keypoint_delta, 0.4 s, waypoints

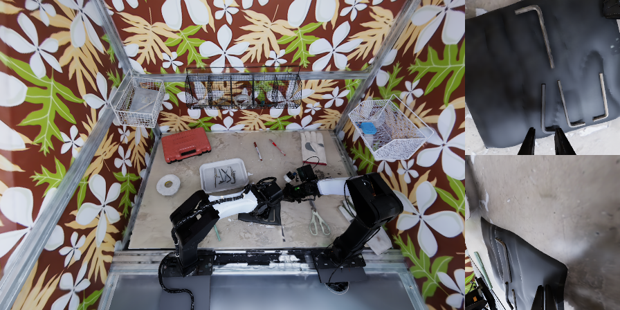R 216 875 405, -68 73 8, 72 69 -9, 0. L 103 837 321, 12 97 21, 92 -3 -39, 19. Camera 892, -1 79 61, 100 2 0

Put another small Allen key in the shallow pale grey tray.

R502511497510511498512510498 L505527502492505490483502494
